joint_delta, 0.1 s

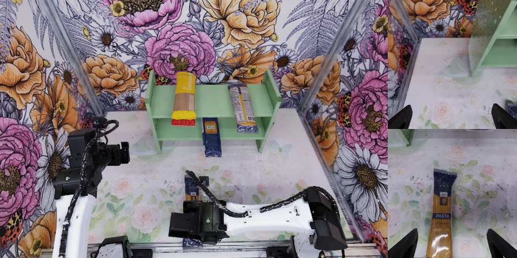R joints 85 101 81 -64 42 83, 142 26 162, 68 2 -74, 1 -100 -2, 83. L joints 8 54 65 -46 6 4, 288 325 306, 82 1 -57, 0 -100 -1, 94. Camera -138 57 894, 64 -1 -77, -2 -100 0

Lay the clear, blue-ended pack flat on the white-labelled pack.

R565616500526528616499
